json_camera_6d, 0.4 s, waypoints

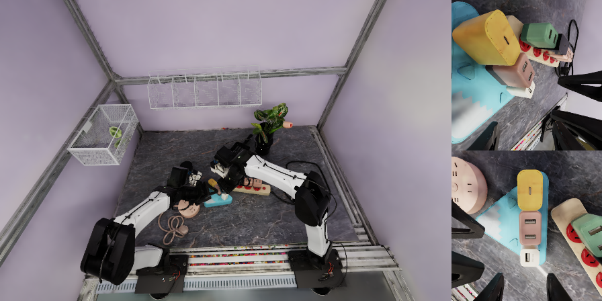R 1 169 832, -27 57 77, 69 -45 57, 43. L -63 196 828, 78 18 59, 57 -61 -56, 50. Camera 876, -3 -62 -78
{"right": {"position": [0.001, 0.169, 0.832], "rotation": [-0.676, -0.686, 0.270, 0.686, -0.450, 0.572], "gripper": 0.043}, "left": {"position": [-0.063, 0.196, 0.828], "rotation": [-0.255, -0.774, 0.579, 0.566, -0.605, -0.560], "gripper": 0.050}}

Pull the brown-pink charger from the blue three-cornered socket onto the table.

{"right": {"position": [0.001, 0.169, 0.832], "rotation": [-0.674, -0.687, 0.271, 0.687, -0.449, 0.572], "gripper": 0.044}, "left": {"position": [-0.057, 0.201, 0.834], "rotation": [-0.262, -0.745, 0.613, 0.534, -0.641, -0.551], "gripper": 0.051}}
